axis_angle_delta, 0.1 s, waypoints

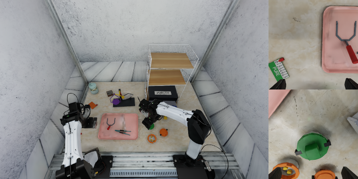R 237 -68 85, 3 -2 -100, 68 -73 4, 87. L 198 364 156, 32 -1 -95, 1 -100 1, 84. Camera -135 56 890, 66 0 -75, -1 -100 0

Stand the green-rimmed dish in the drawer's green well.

right position: 0.0 0.0 -1.0; rotation: 0.11 -0.21 -0.97 28.6; gripper: 8.8
left position: 0.0 0.0 0.0; rotation: -0.18 0.51 0.84 0.9; gripper: 8.4
